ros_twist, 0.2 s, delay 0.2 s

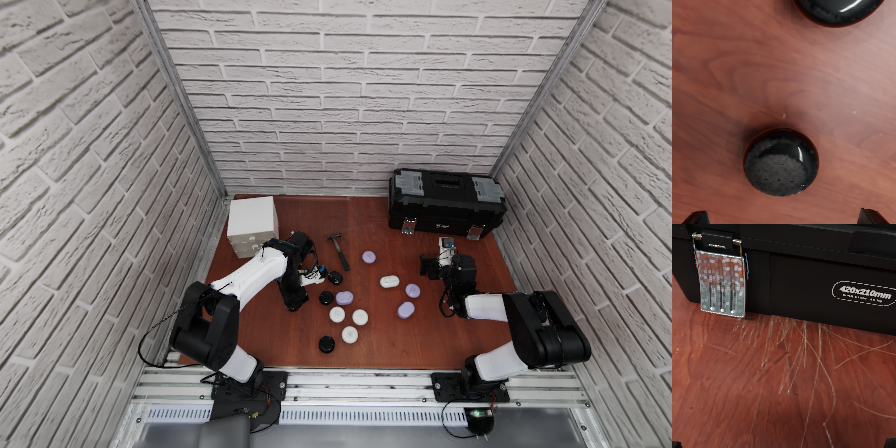R 385 -281 79, 91 4 -42, 7 -100 5, 88. L 235 204 73, -1 1 -100, -90 -44 1, 66. Camera -121 81 877, 63 -1 -78, 0 -100 2

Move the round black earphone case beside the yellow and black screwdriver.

right_twist: {linear: {x: 0.000, y: 0.000, z: 0.000}, angular: {x: 0.00, y: 0.00, z: 0.00}}
right_gripper: {position: 0.088}
left_twist: {linear: {x: -0.006, y: 0.006, z: -0.075}, angular: {x: 0.01, y: 0.01, z: 0.00}}
left_gripper: {position: 0.073}
